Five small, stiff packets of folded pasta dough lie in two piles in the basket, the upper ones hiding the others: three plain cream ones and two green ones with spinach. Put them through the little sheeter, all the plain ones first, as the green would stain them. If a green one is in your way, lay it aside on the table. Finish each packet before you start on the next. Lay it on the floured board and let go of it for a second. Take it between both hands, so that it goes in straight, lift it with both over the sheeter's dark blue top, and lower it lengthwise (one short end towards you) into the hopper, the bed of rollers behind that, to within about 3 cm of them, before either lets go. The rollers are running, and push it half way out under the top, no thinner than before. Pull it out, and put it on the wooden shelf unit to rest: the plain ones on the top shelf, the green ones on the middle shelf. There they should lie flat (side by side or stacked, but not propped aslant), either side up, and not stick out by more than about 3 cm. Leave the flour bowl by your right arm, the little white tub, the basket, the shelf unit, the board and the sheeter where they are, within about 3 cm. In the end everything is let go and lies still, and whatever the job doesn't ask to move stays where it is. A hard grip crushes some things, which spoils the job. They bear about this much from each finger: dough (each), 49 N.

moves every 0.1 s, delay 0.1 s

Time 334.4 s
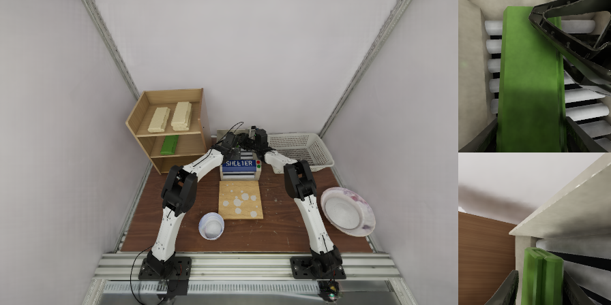C550 R506668421424524561539591513039 L502673397514576564599491489070

R515490502 L500496505502498496516
R522486502 L499496506502498496516
R527476499 L499495506502497497511
R530464497 L498496505502497497500
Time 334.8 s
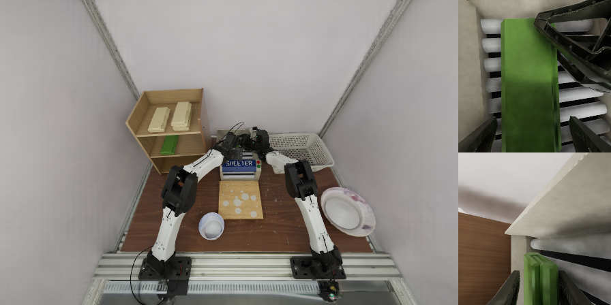C550 R509669421423524559539591514038 L503673397515576564599490488085

R537455497 L498492504501497498506
R540449496 L497488502501498499506
R526461493 L498488501
R522475486495498501500 L498479499
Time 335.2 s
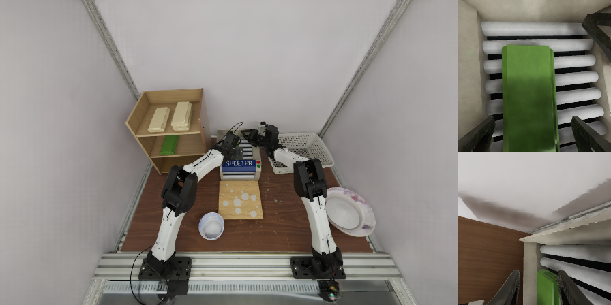C550 R522654423426519565538591518038 L503672397516575564599488489090

R526490483492498500500 L498470498
R530502480490497500540 L499461494
R535502481490498500540 L498456490501498500500
R533499485492499501534 L497463481501497501500
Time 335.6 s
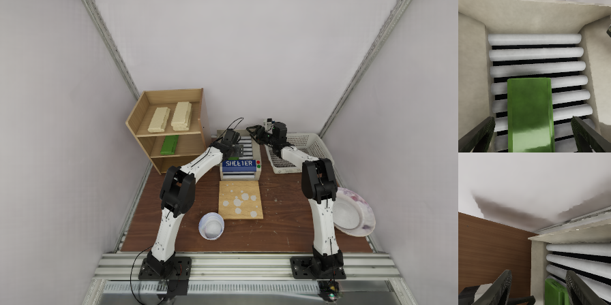C550 R530652419425520563539590517077 L503663396517574566599487489090

R526498485493499501513 L497473473501497503500
R512499487494498502507 L496487464501495504500
R503500489494497502500 L495500458501494506500
R498500491494497502500 L494506458502493506500
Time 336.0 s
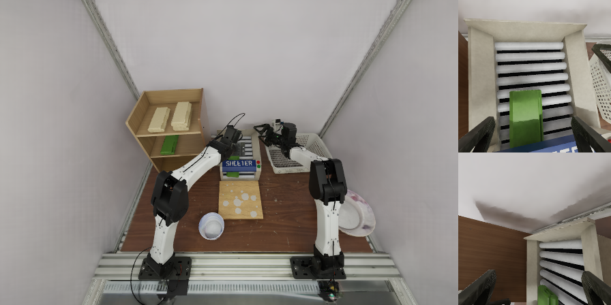C550 R538651417426521564539591516089 L504655385515573567599488490090

R498499491494498502500 L495503462505492505500
R498499492494499502500 L494499464507492504500
R498499492494499502500 L494496466508491503500
R498500493494499502500 L494496466508491503500
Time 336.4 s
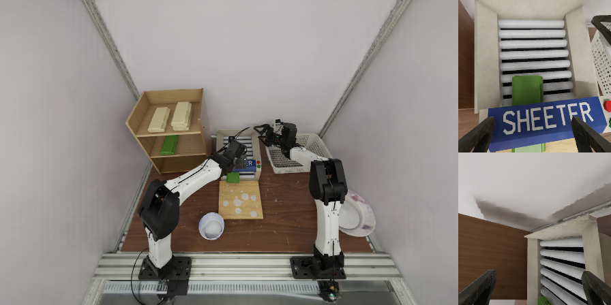C550 R537651416425521563539591516089 L504657370510571569599493492090

R499500495495499501500 L495498466508491503500
R500502497496500501500 L495505466507490504500
R500503499 L494510466507490504500
R500502500 L494517469507490505500
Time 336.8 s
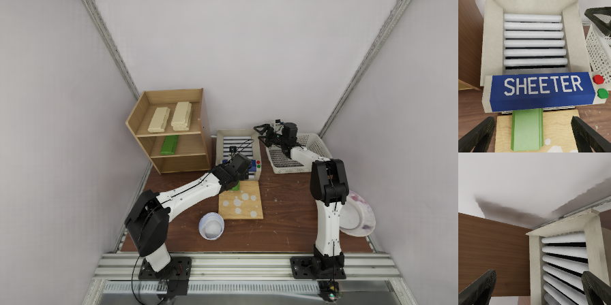C550 R537651415424523561538592513089 L506657356506567574600495496090

L494522471507490505500
L495524477507490504500
L496524482507491503500
L495518489506491503500
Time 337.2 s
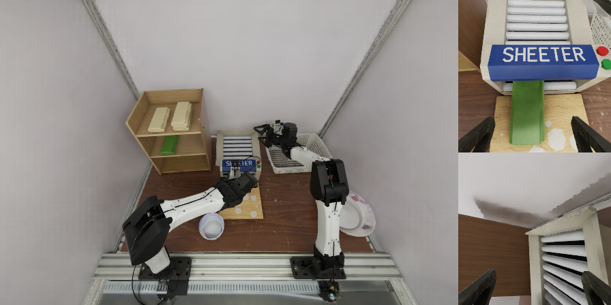C550 R537651415424523561537592512089 L506665346501564577600498500090

L495517493505492503500
L495518495504493503500
L494523494503494505500
L493525494502495506500
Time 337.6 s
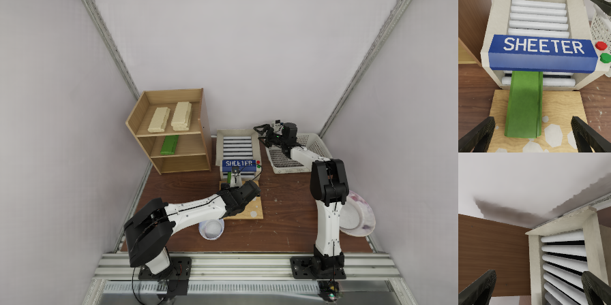C550 R537651415424523561537592512089 L507667342500560580600495503090

L494522496501495506500
L493520497501496506500
L493519498501496506500
L493520497501496507500
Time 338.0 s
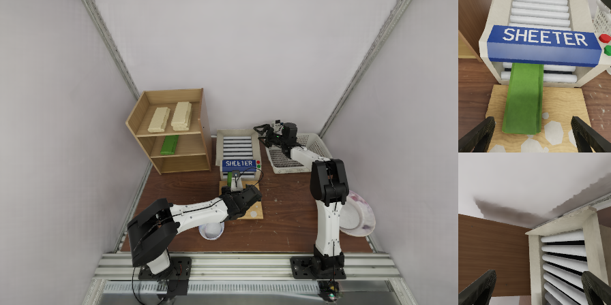C550 R537651415424523561537592512089 L508669341499559580600495505090

L493522496500496508500
L493520497500496508500
L492517498500497507500
L491515500500497507500
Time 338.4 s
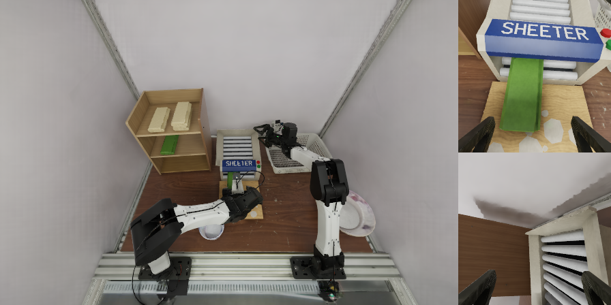C550 R537651415424523561537592512089 L509671340498559581600495506090

L490514500500497507500
L491513500500497507500
L491514500500497507500
L492513500499498507500
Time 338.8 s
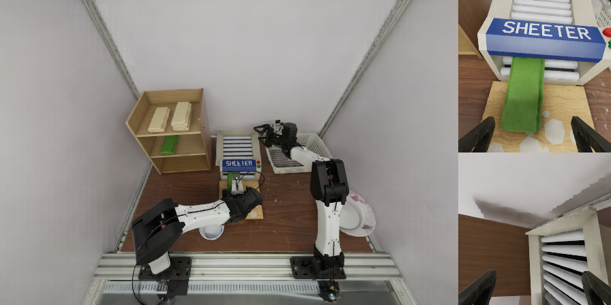C550 R537651415424523561537592512089 L508673340496558581600497507090

L494509499499499505500
L496503499499499503500
L497501499
L498501499
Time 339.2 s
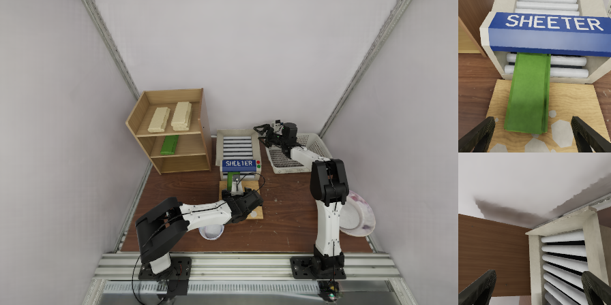C550 R537651415424523561537592512089 L506675340492559581600501508090

hold
hold
hold
hold
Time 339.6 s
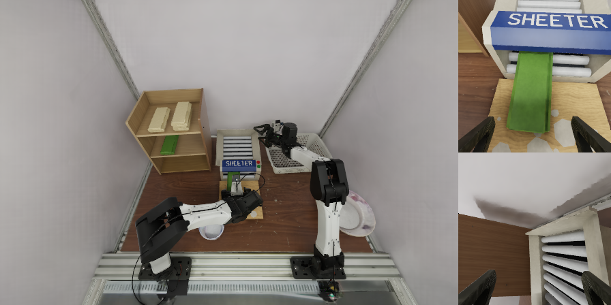C550 R537651415424523561537592512089 L506675340492559580600502509090

L502499501
L502499501
L502499501
L502499501
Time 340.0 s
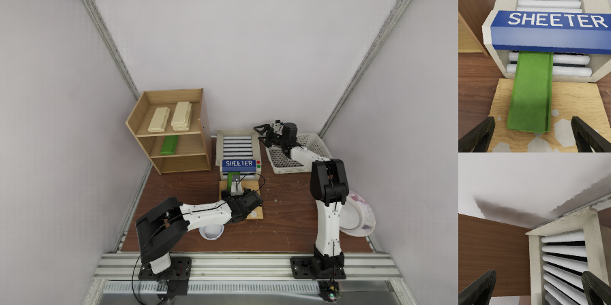C550 R537651415424523561537592512089 L506675340492559580600502509090

L502498501
L502498501
L502498501
hold
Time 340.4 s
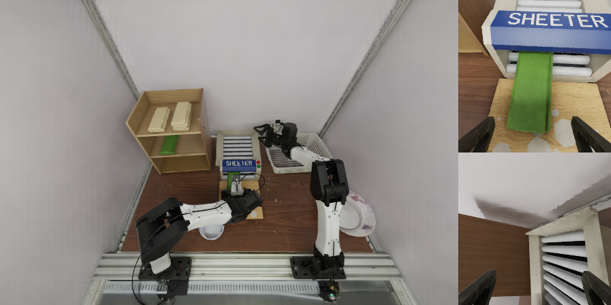C550 R537651415424523561537592512089 L506675340492559580600502509090

hold
hold
hold
hold
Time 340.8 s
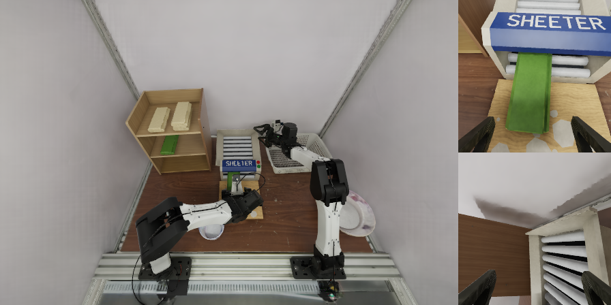C550 R537651415424523561537592512089 L506675340492559581600502509090

hold
hold
hold
hold
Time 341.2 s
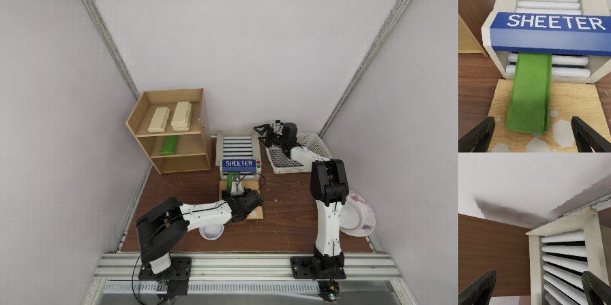C550 R537651415424523561537592512089 L506675340492559581600502509090

hold
hold
hold
L499503501502501500500
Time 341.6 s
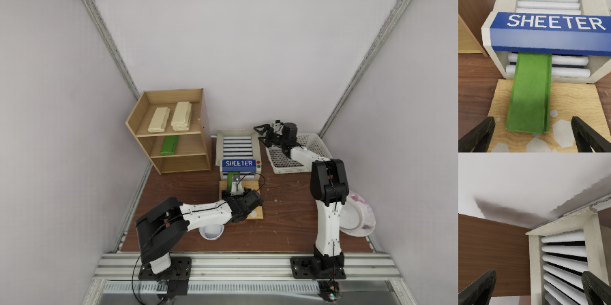C550 R537651415424523561537592512089 L506675340492559581600502509090

L498505503504500500500
L497510505509500501500
L494515506512500502500
L492518510515499503500
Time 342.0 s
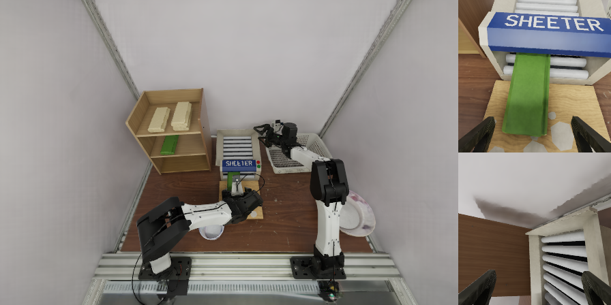C550 R537651415424523561537592512089 L506678341493555583600501508090

L493515513518499502500
L496511517517499500500
L497510518515499499500
L498505518511499498500
